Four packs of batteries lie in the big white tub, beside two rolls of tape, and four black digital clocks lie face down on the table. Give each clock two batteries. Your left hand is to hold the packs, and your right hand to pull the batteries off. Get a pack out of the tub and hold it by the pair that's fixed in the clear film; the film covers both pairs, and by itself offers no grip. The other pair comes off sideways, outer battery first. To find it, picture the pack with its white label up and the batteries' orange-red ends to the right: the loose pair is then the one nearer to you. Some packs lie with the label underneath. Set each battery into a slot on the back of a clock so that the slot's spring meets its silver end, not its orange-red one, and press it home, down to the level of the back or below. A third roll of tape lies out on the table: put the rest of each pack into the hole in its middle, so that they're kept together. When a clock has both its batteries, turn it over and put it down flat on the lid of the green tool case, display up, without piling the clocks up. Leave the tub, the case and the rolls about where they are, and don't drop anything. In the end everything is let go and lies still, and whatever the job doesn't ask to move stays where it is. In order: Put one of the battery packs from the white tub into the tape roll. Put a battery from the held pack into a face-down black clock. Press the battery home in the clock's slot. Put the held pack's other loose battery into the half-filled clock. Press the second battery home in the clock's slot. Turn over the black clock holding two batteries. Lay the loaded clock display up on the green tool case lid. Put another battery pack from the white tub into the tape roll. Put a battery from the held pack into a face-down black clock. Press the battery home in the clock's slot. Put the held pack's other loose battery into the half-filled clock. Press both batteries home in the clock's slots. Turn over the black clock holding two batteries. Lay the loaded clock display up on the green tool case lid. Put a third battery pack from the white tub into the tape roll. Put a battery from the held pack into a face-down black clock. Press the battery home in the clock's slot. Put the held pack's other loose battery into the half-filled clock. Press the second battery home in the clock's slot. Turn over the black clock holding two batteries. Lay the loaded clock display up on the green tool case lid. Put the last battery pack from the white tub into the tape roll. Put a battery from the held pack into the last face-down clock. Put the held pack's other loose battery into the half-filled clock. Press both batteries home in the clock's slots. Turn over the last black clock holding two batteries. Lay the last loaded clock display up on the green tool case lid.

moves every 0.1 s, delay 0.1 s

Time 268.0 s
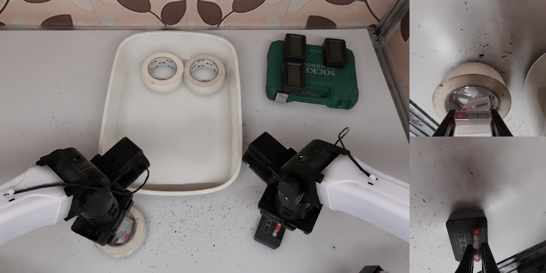C562 R546668294514599501586488451008 L457668288498600496542505591041

R508500494498500496493
R506500495498500497493
R503499497
hold
hold
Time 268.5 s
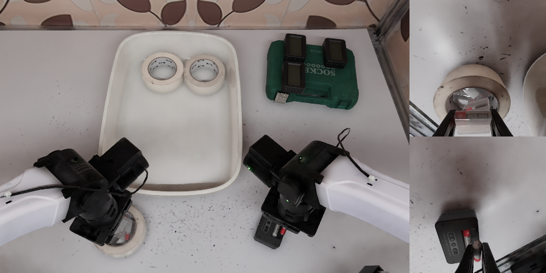C562 R548668293518598499586484451008 L457668289497600497542504591041

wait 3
R497503503501501502493 L500501501
R495505504501501503493 L499502502
R495509504501501503493 L498504503
R496511503 L498506503
R497511502 L498509502
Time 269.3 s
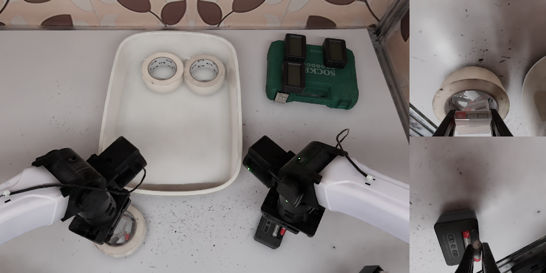C562 R548669292518598499586484451008 L456668289497600497540504591041

R496510502 L499510501500501500490
R496508503 L499509500
R497509502 L500508499499501501490
R496508500499500503493 L500505500
R495505498498500503493 L500504500
